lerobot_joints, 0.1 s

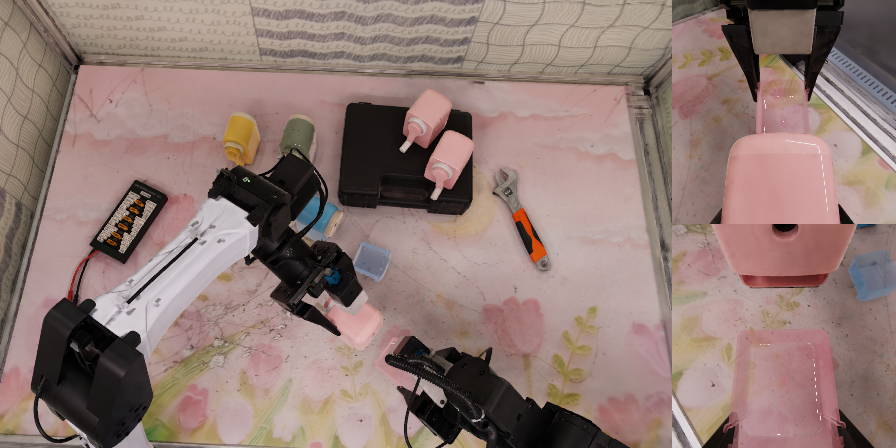R joints 56 51 34 -33 2 1, 149 -90 129, 37 51 -77, 81 -58 0, 54. L joints -31 110 90 -76 54 98, 225 15 179, -47 -67 -57, -81 58 -1, 54. Camera 77 22 911, 35 1 -94, 5 -100 0
{"right_j1.pos": 56.2, "right_j2.pos": 50.8, "right_j3.pos": 33.8, "right_j4.pos": -32.8, "right_j5.pos": 1.5, "right_j6.pos": 0.6, "right_grip.pos": 58, "left_j1.pos": -31.1, "left_j2.pos": 109.6, "left_j3.pos": 90.2, "left_j4.pos": -76.4, "left_j5.pos": 53.5, "left_j6.pos": 97.7, "left_grip.pos": 58}

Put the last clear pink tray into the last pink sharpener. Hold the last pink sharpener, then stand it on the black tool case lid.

{"right_j1.pos": 55.5, "right_j2.pos": 50.8, "right_j3.pos": 35.3, "right_j4.pos": -31.8, "right_j5.pos": 1.1, "right_j6.pos": 0.0, "right_grip.pos": 14, "left_j1.pos": -31.1, "left_j2.pos": 109.6, "left_j3.pos": 90.1, "left_j4.pos": -76.3, "left_j5.pos": 53.5, "left_j6.pos": 97.7, "left_grip.pos": 14}
